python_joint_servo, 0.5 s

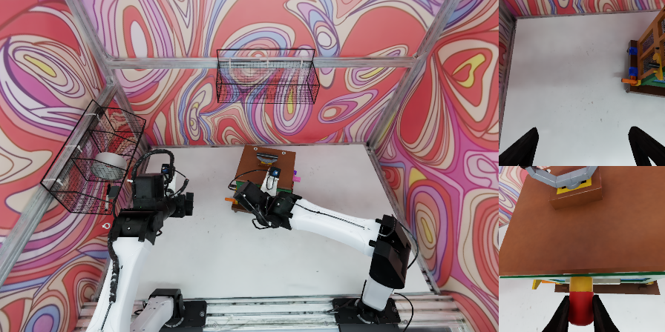R joints 59 104 87 -41 40 66, 325 20 206, 77 2 -64, -21 -94 -28, 22. L joints -3 56 61 -51 1 2, 280 288 257, 69 -4 -72, -6 -100 0, 86. Camera -119 63 905, 63 -1 -77, -2 -100 -1
right.servo_j([1.032, 1.814, 1.525, -0.710, 0.698, 1.147])
right.gripper.move(0.022)
left.servo_j([-0.046, 0.975, 1.062, -0.886, 0.012, 0.033])
left.gripper.move(0.086)

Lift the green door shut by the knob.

right.servo_j([1.062, 1.660, 1.505, -0.845, 0.607, 1.165])
right.gripper.move(0.043)
left.gripper.move(0.087)
